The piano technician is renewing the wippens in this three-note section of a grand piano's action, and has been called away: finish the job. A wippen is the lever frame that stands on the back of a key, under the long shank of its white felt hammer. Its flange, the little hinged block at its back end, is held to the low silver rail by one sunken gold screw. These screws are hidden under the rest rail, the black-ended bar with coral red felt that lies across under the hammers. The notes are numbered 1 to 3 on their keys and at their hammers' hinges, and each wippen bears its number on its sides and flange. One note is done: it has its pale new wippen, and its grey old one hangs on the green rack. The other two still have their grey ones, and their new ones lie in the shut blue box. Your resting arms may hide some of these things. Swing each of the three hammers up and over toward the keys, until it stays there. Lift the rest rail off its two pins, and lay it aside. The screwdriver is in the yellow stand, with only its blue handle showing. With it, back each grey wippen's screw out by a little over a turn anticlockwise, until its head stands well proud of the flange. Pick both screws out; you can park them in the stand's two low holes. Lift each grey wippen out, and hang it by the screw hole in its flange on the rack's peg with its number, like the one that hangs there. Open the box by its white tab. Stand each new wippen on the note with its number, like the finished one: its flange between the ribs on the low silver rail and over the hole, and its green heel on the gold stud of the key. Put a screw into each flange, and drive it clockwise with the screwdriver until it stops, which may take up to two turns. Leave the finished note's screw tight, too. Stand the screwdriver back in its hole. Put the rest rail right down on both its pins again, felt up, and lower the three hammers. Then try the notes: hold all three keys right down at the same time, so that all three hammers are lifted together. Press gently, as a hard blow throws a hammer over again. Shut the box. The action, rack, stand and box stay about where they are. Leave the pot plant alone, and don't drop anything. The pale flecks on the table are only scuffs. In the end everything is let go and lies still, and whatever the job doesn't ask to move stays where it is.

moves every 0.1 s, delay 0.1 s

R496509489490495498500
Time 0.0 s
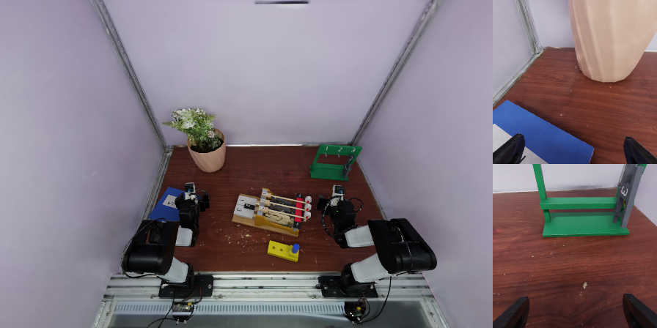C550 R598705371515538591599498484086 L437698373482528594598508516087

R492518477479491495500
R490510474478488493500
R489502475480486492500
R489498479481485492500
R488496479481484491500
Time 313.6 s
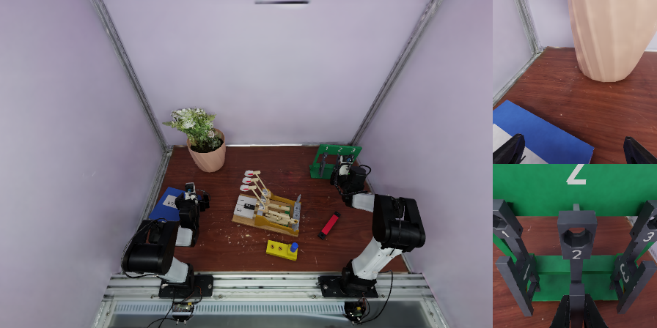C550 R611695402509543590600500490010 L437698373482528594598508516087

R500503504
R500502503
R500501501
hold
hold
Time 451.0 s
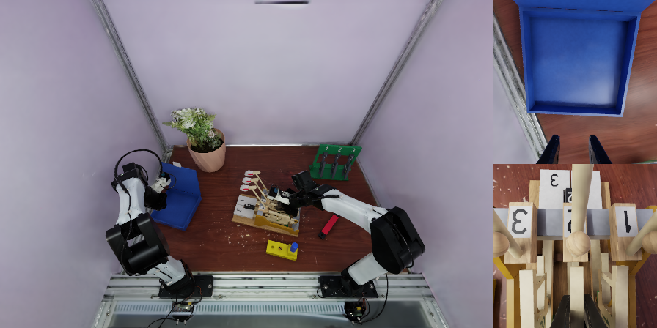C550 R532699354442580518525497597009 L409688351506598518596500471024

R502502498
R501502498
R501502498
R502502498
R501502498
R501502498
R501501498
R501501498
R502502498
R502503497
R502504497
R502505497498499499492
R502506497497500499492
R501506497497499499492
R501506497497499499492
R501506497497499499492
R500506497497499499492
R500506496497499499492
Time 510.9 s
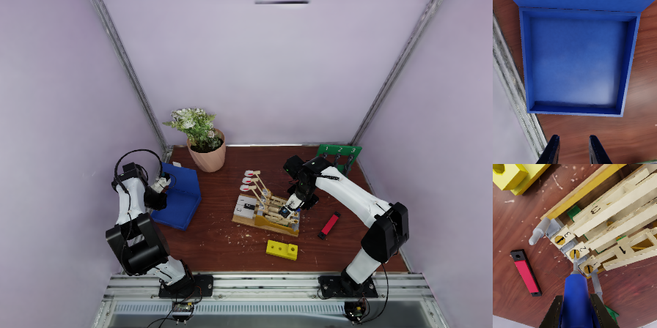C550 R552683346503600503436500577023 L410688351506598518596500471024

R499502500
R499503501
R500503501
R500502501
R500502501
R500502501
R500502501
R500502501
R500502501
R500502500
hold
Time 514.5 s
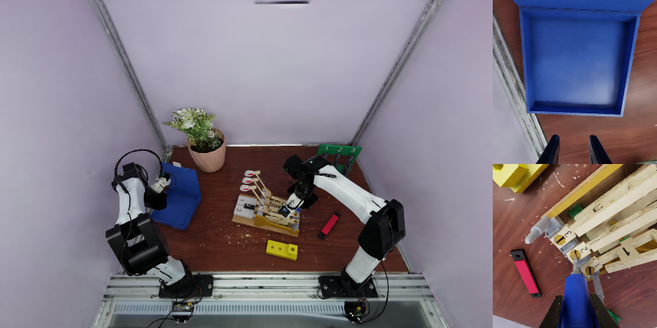C550 R553685347504600500437503577023 L410688351506598518596500471024

R505501503
R505501503
R505501502
R504501502
R504501502
R504501502
R504501502
R503501502
R503501502
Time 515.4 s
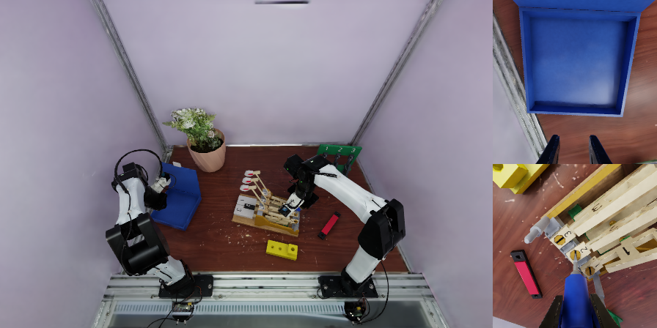C550 R553685347503600499437503578023 L410688351506598518596500471024

R503501501
R502501501
hold
hold
hold
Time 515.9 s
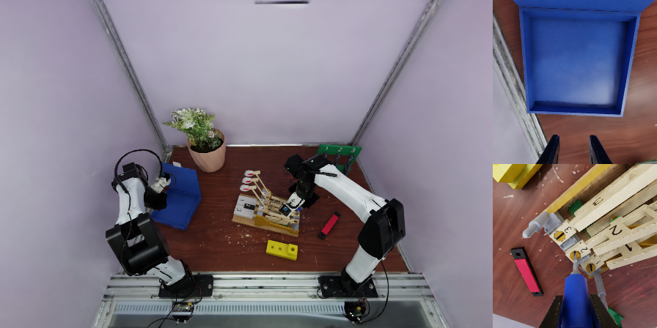C550 R554685348505600500438503578023 L410688351506598518596500471024

hold
R498501498
R498501497
R497501497500523499490
R496501497500546499490
R496501498500566498490
R497502499500576498490
R497502500501582498490
R497502501501585498490
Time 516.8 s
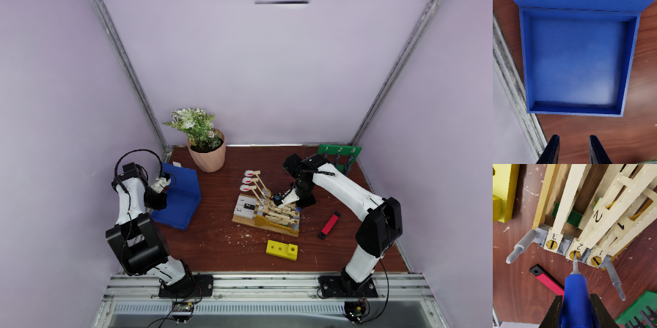C550 R554685348506600498489503599023 L410688351506598518596500471024

R498502501501563499490
R497502500500541500490
R496502500500522501490
R496502500500512501490
R496502500499507501490
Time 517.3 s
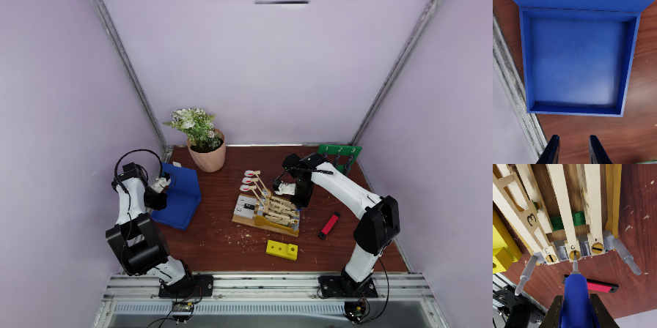C550 R554685348507600496546500589023 L410688351506598518596500471024

R497502500499505501490
R497502500499503501490
R497502500
R497502500
R498501500
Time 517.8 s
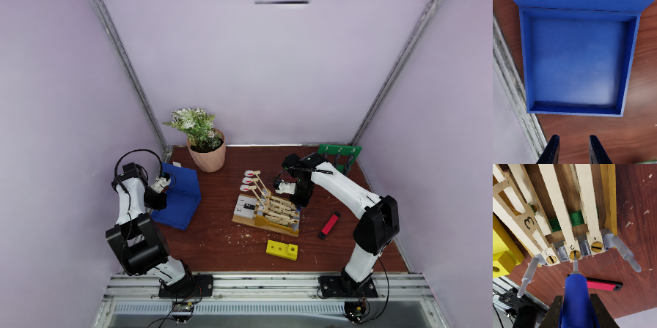C550 R554685348507600496551500586023 L410688351506598518596500471024

R498501501
R498501501
R498501500
R498502500
R498501500
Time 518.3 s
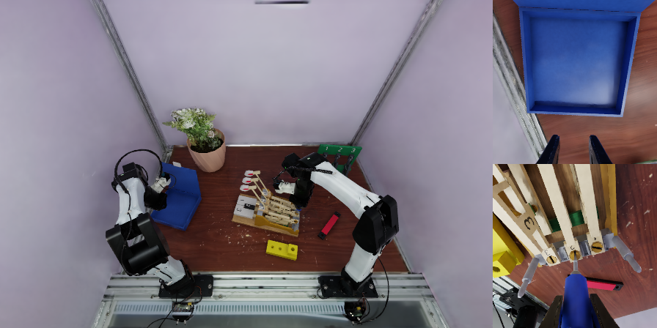C550 R554685348507600495551500586023 L410688351506598518596500471024

hold
hold
hold
hold
hold
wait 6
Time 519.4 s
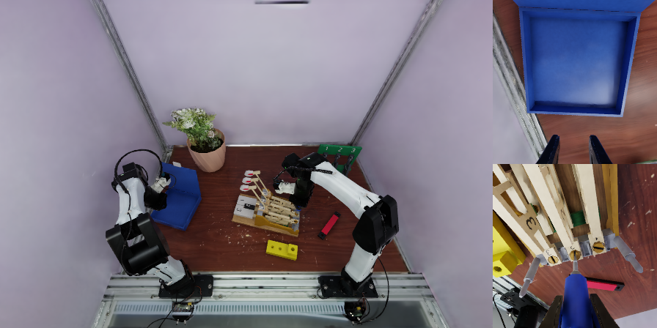C550 R554685348507600495552501586023 L410688351506598518596500471024

hold
R500501501500521500490
R500501501501543499490
R500502502501561499490
R501501504502570498490
R504501506502575496490
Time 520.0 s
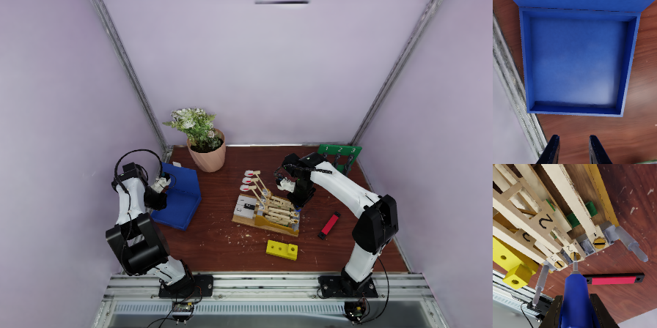C550 R553686347505600492577501563023 L410688351506598518596500471024

R504501506502578496490
R504501506502579495490
R505501506502580494490
R505502505503581494490
R506502505503581494490
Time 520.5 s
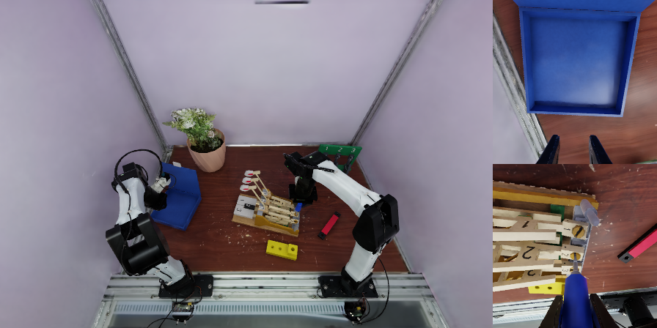C550 R553686348500600490598498479023 L410688351506598518596500471024

R507502503503580494490
R508502502503581494490
R507502502502559494490
R507501502502538495490
R507501502502521496490
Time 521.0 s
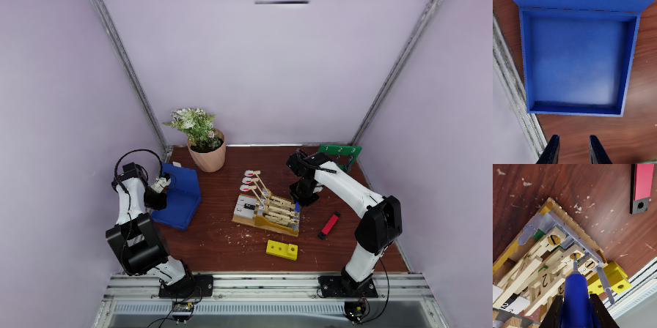C550 R553686348497600492550494414023 L410688351506598518596500471024

R507501502502513496490
R507501502502509496490
R507501502502507496490
R507501502502506496490
R507501502502506496490
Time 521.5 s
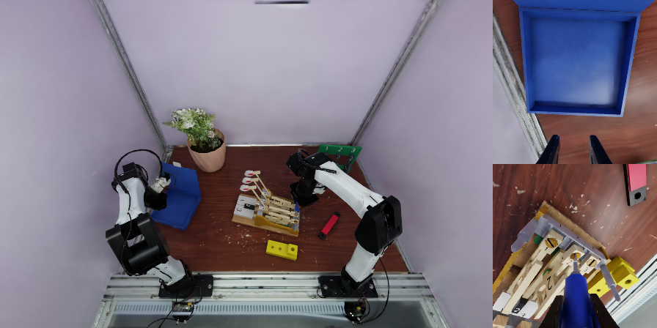C550 R553686348497600492541494409023 L410688351506598518596500471024

R507501502502505496490
R507501502502505497490
R507501502502504497490
R507501502502504496490
R507501502502504496490
R506501501502494497490
R504501501502483498490
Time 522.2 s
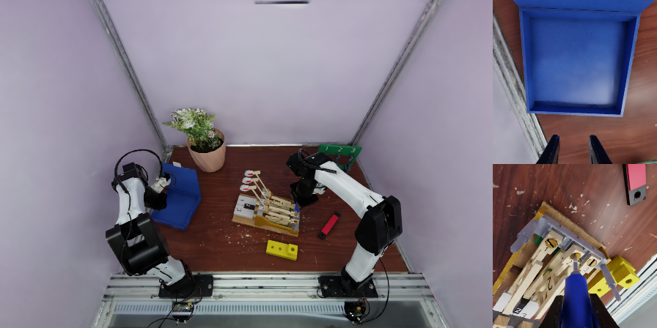C550 R553686348497600492540494409023 L410688351506598518596500471024

R504500501502474498490
R504500501502468499490
R505500502503475498490
R505500503503484498490
R506500503502491497490
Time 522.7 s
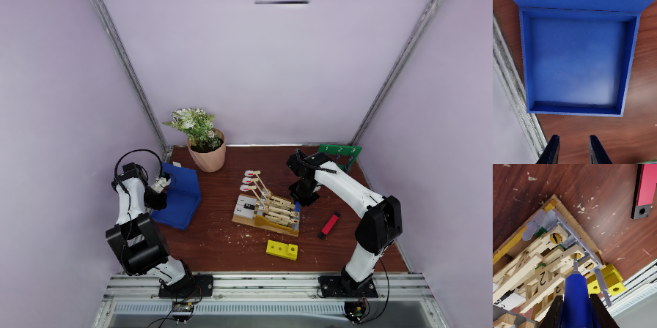C550 R553686348497600492562495421023 L410688351506598518596500471024

R506500502502495497490
R506500502502497497490
R505500502502498497490
R505500502502499497490
R505500502502499497490
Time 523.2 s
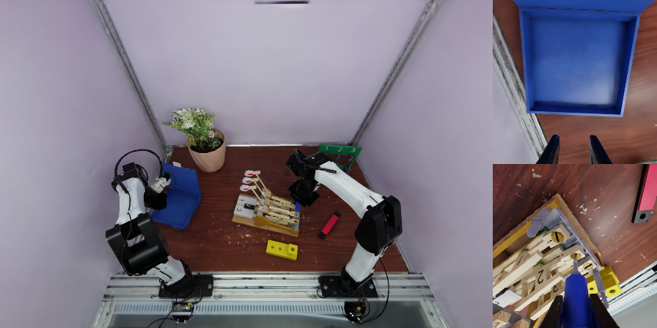C550 R553686348497600492566496425023 L410688351506598518596500471024

R505500502502500497490
R505500502502500497490
R505500502502500497490
R505500502502500497490
R505500502502500497490
R505499502502500497490
R506499502502500497490
R506498502503500497490
R506497502503500497490
R506497502503500497490
R506497502503500497490
R506498502503500497490
R506498502503500497490
R506498502503500497490
R506497502503500497490
R506498502503500497490
R506497502503500497490
R506497502503500497490
R506497502503500497490
R506498502503500497490
R506498502503500497490
R506497502503500497490
R507498503503501497490
R509498503503502497490
R509498504502502497490
R509498504502502497490
R510498504502502497490
R510498505503502497490
R510498505503502497490
R510498504503502497490
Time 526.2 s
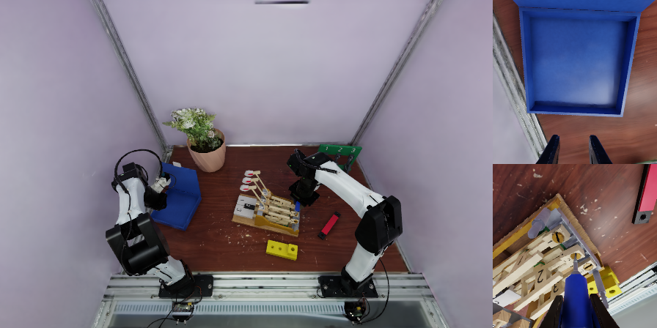C550 R553686348497600492566496425023 L410688351506598518596500471024

R510498504502502497490
R510498504502502496490
R509498504503502496490
R509498504503502496490
R509498504503502496490
R509498504503501496490
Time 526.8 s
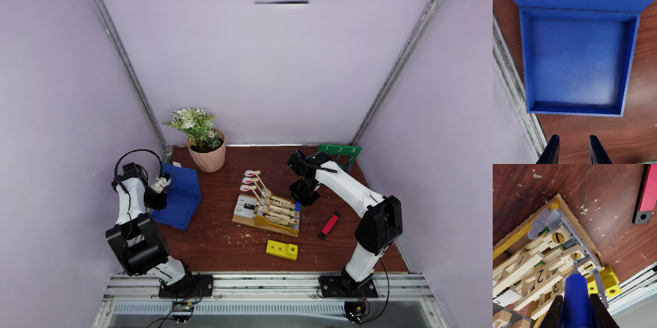C550 R553686348496600492566496425023 L410688351506598518596500471024

R509498503503501496490
R508499503503501496490
R508499503503501496490
R508499503502501496490
R508498502502501496490
R508498503502501496490
R508499503503501496490
R508499503503501497490
R508499503503501496490
R508498503502501496490
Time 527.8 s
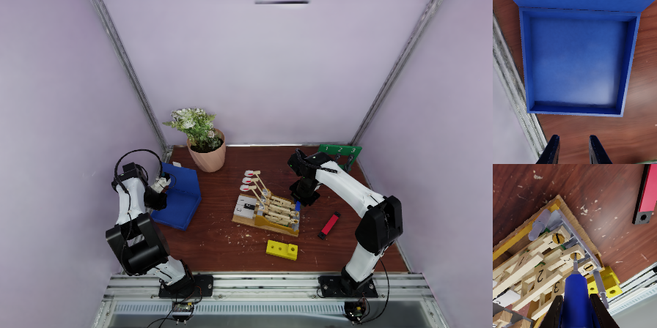C550 R554686348496600492566497425023 L410688351506598518596500471024

R508498503502501496490
R508498503502501496490
R505499502503500496490
R502499501503499496490
R501498500503498497490
R499498499503498497490
R502488498506499498490
R504478496509499500490
R504479496508499501490
R501480495506499503490
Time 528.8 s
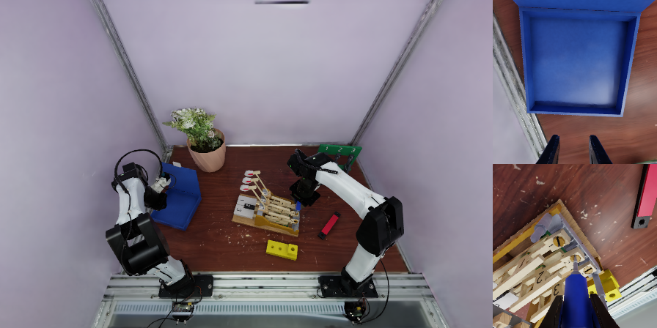C550 R555685349499600496566498425023 L410688351506598518596500471024

R498483494504477503490
R496487492501455502490
R494487492501436501490
R493487492500426501490
R491487492500420501490
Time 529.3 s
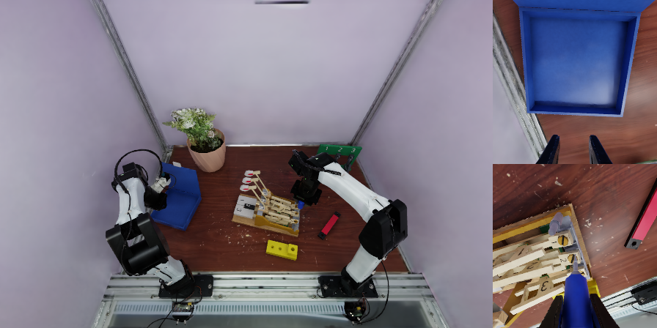C550 R556684349501600499589499455023 L410688351506598518596500471024

R490488493499418501490
R490489494499417500490
R489490495499416500490
R490490495499416501490
R491490495499416501490
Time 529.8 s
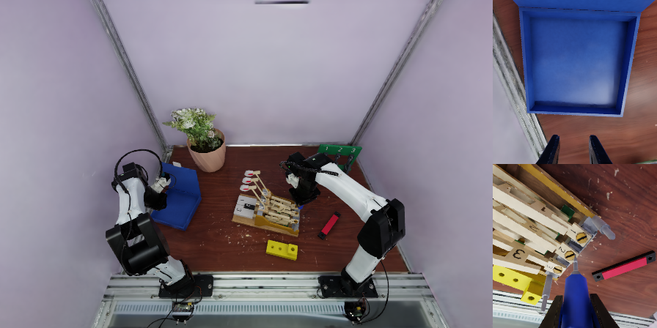C550 R555684349505600500588496547023 L410688351506598518596500471024

R491491495499416502490
R491492495499416502490
R491493494499416502490
R492494492499415502490
R493493491499415502490
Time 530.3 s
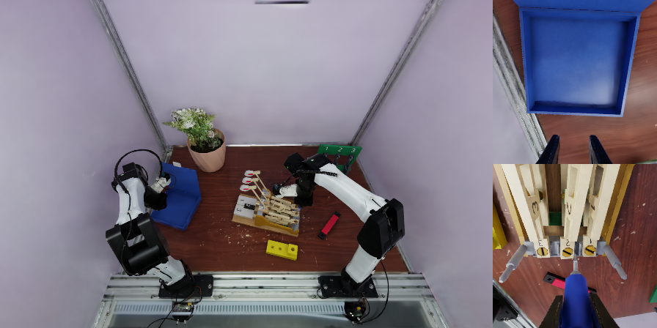C550 R555685350507600503511497599023 L410688351506598518596500471024

R494490490499416503490
R493487491499438505490
R493485491500461505490
R492486491500479506490
R493486490499489506490
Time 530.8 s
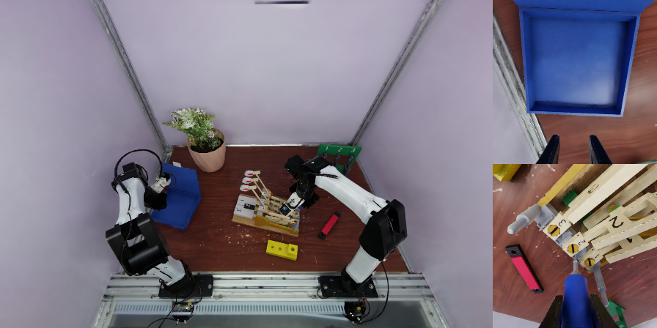C550 R556686350507600505440500580023 L410688351506598518596500471024

R493486490499494506490
R493486490499496506490
R494487490499498505490
R495491492499499504490
R496495494
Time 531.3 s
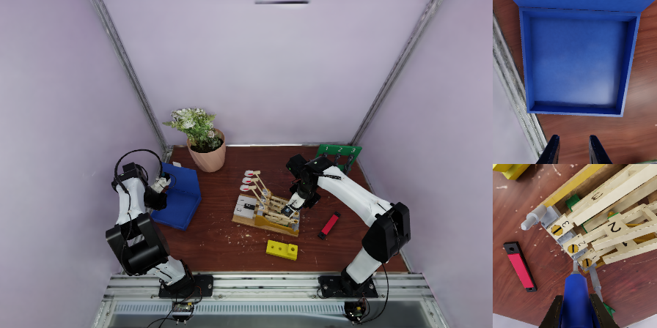C550 R555684349503600506434498575023 L410688351506598518596500471024

R496498497
R497499500
hold
hold
hold
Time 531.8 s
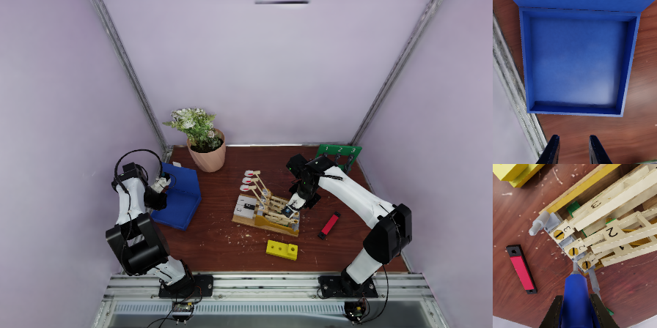C550 R554682348501600505433497575023 L410688351506598518596500471024

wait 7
R500502500499498499490
R499504499499496499490
R499505498499494499490
R498506497498493498490
R499507498498493498490
R500508499497495498490
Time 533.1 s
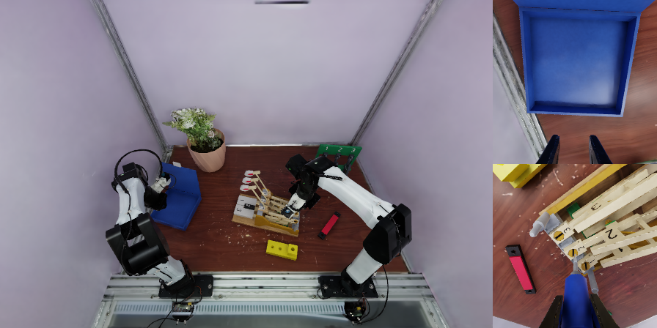C550 R553683347501600505432497573023 L410688351506598518596500471024

R501508500498496498490
R501506500498497498490
R501505499499497499490
R501504499
R501504499
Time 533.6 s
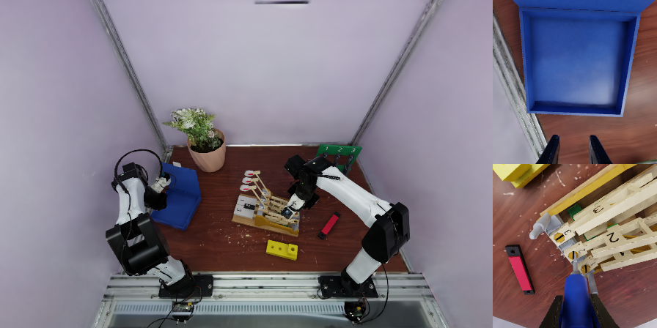C550 R553684347502600504430499572023 L410688351506598518596500470024

R501504499
R501504499
R501504500
R501503500
hold
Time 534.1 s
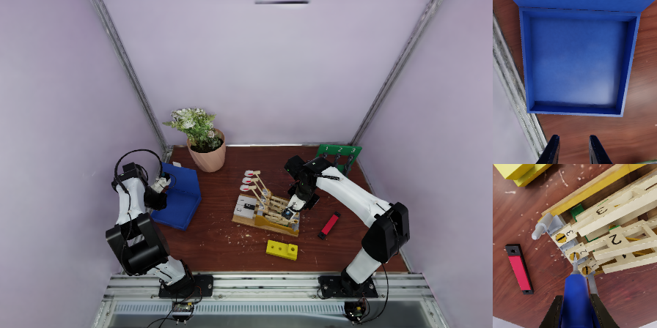C550 R553684347503600503429500570023 L410688351506598518596500470024

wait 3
R502500501499501500490
R503500502499502500490
R503501502
R502501502
R502501501499502499490
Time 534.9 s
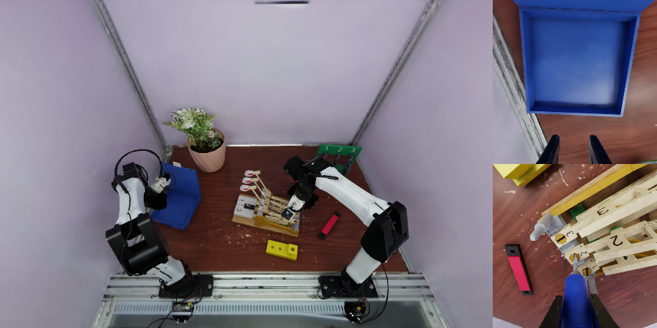C550 R553685347503600502428500570023 L410688351506598518596500470024

R501502502
R502502502
R503501501
R503499501
R503499501
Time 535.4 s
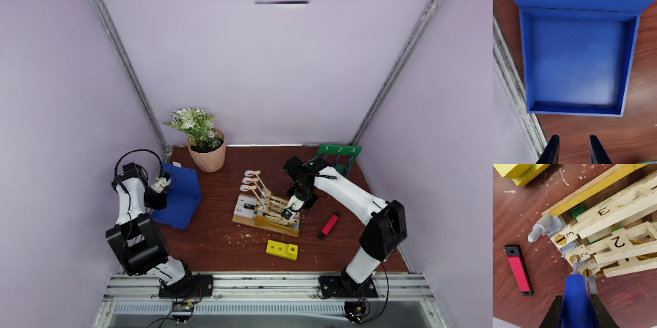C550 R553686347504600502428502570023 L410688351506598518596500470024

R503499501
R503499501
R503499501
R503499501
R502499500
hold
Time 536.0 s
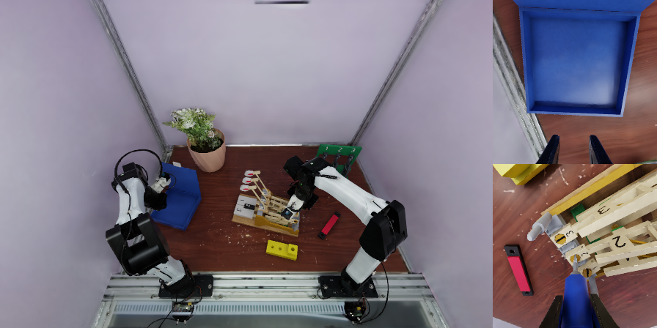C550 R553686348504600502429501570023 L410688351506598518596500470024

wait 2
R501500499500524500490
R502500499500547500490
R501500499500566500490
R501500499500575500490
R500501499500580500490
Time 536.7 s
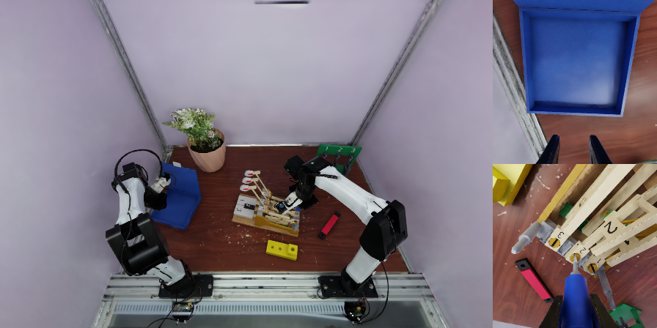C550 R554686348504600501462500593023 L410688351506598518596500470024

R500501500501582500490
R499501500501583500490
R499501501501584500490
R499501501501584500490
R499501502501585500490
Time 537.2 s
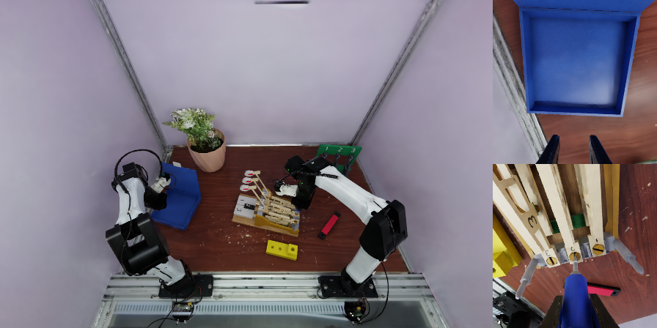C550 R554686347504600500555498583023 L410688351506598518596500470024

R499501502500562500490
R499501502500539500490
R499501502500520500490
R499501502500510499490
R499501502500505499490
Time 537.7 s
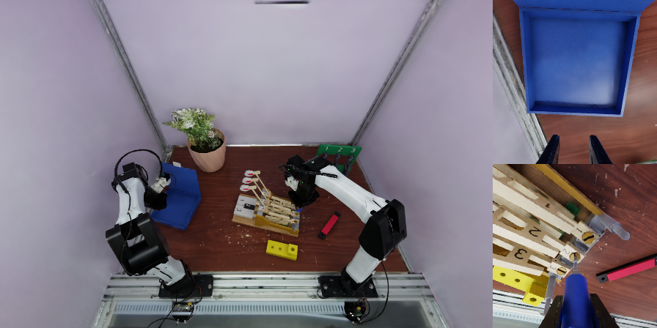C550 R554686347503600499593498537023 L410688351506598518596500470024

R499501502
R499500502
hold
hold
hold
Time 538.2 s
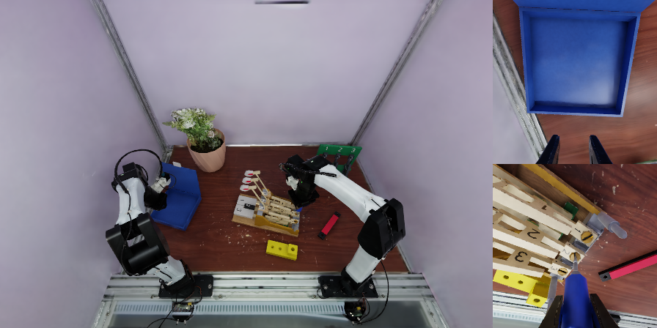C550 R554686348503600498594498533023 L410688351506598518596500470024

hold
R500501502501522500490
R500501502502545500490
R500501502502564500490
R501501502503574500490
R501501502503579500490
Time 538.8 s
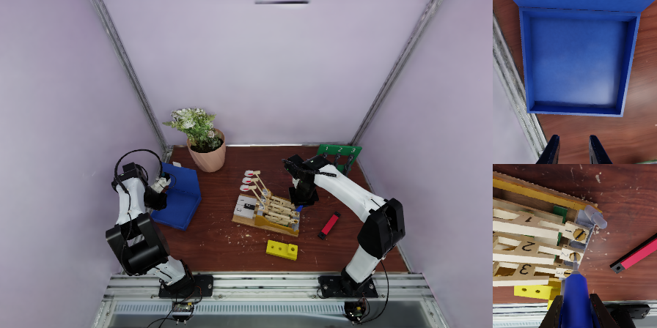C550 R554686348503600498600497495023 L410688351506598518596500470024

R502501502503582500490
R502501501503584500490
R502501501503585500490
R502501500502562500490
R502501500502539500490
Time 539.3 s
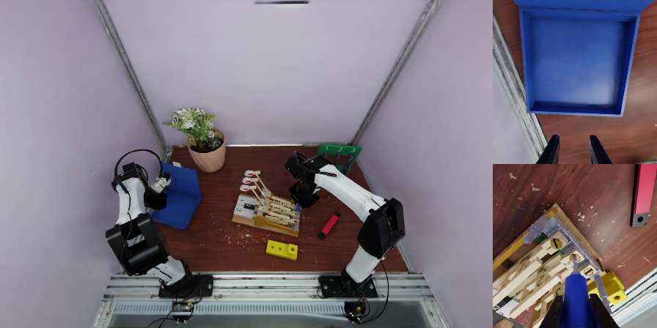C550 R554686348502600498554497416023 L410688351506598518596500470024

R502501499501520500490
R501501499501510500490
R501501499501505500490
hold
hold
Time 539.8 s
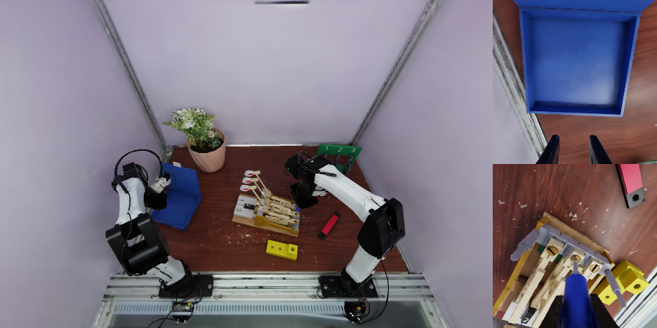C550 R554687348502600499531498405023 L410688351506598518596500470024

R502500498
R501500499
hold
hold
hold
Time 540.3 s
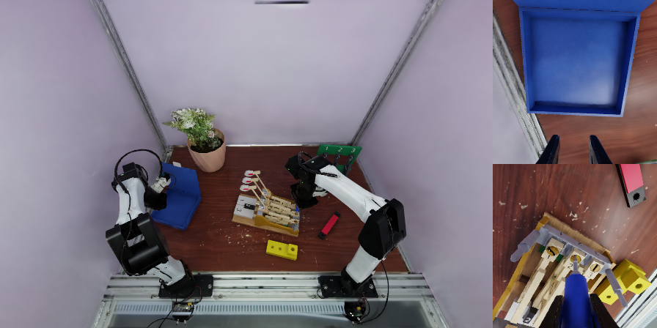C550 R554687348502600499530499405023 L410688351506598518596500470024

hold
R502491497502495501490
R503482495505492503490
R503482495505492503490
R501484498505494503490
R499488498502474502490
R498493498499452501490
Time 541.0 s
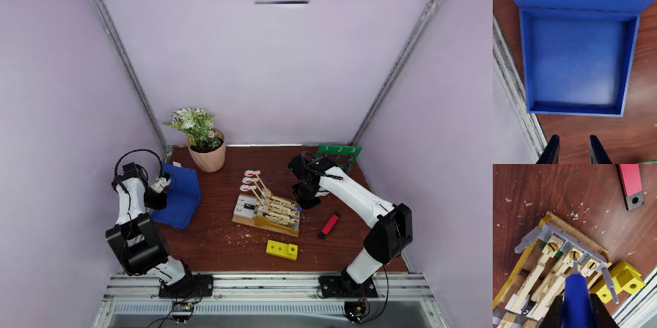C550 R555684347500600503537503407023 L410688351506598518596500470024

R497493497498434500490
R495493498498425500490
R493493499497420501490
R491493501497418501490
R490493503498416502490
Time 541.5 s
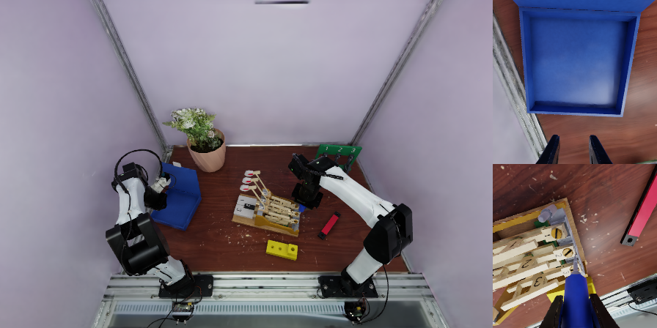C550 R556684346502600500590498457023 L410688351506598518596500470024

R490494503498414502490
R490494504499415502490
R490494505500416502490
R490495504500416501490
R490496504501416501490
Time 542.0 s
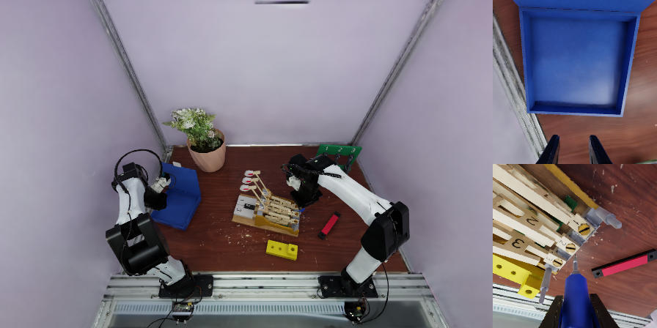C550 R556683346504600499586497550023 L410688351506598518596500470024

R490496504501416501490
R490497504501415502490
R490498503501415502490
R491498501500415502490
R491497501500438503490
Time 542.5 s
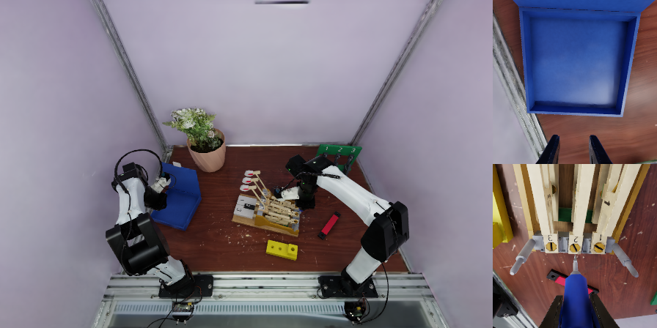C550 R556685347507600501507499600023 L410688351506598518596500470024

R492496502500461504490
R492496502501479504490
R493497502500489504490
R493497502500494504490
R493496501500496504490
